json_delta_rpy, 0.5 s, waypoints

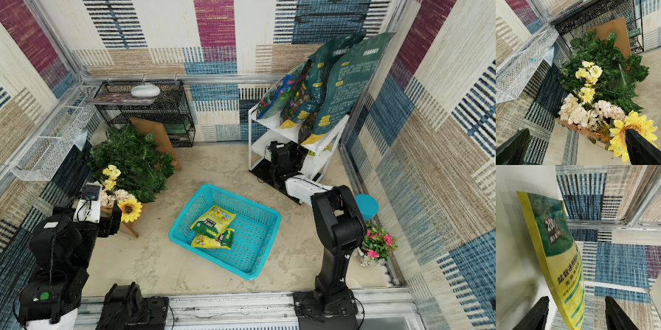R 496 -298 218, 70 -70 -17, 11 -12 99, 55. L 213 351 350, 92 26 -28, 10 -87 -48, 94. Camera -105 -58 893, 62 -1 -78, -3 -100 -1

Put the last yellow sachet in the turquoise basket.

{"right": {"position": {"x": 13.1, "y": -8.1, "z": -1.6}, "rotation": {"roll": -0.2, "pitch": -0.2, "yaw": 1.0}, "grip": 0.60}, "left": {"position": {"x": 0.0, "y": 0.0, "z": 0.1}}}
